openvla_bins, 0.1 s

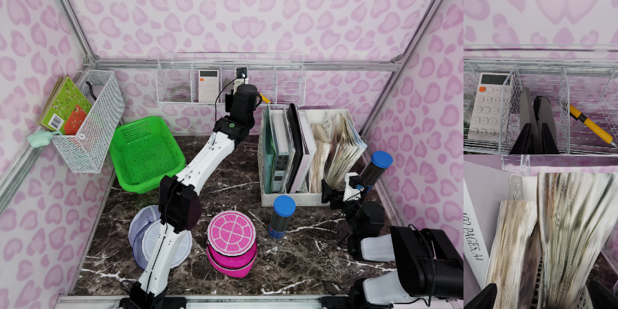R 363 91 859, -12 -73 67, 99 -13 4, 91. L 21 -226 864, -10 -70 70, 99 -7 8, 12. Camera 885, -1 -64 -77

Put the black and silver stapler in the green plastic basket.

128 128 128 128 128 128 255 126 134 117 128 128 128 0
